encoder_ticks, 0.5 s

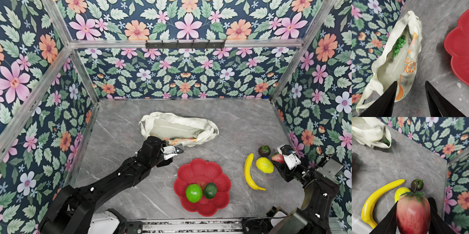R joints -47 54 32 -33 -50 -66, 242 -383 143, 80 23 -55, 43 -86 27, 48. L joints -33 73 36 2 1 46, 309 95 132, 67 -46 -58, -74 -33 -58, 55. Camera -115 69 882, 63 -1 -78, -2 -100 0
1511,2660,2409,1671,1484,1295,48,1669,2877,2456,2070,2061,2568,55

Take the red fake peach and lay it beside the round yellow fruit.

1419,2900,2383,1730,1596,1331,42,1669,2877,2456,2072,2061,2568,55
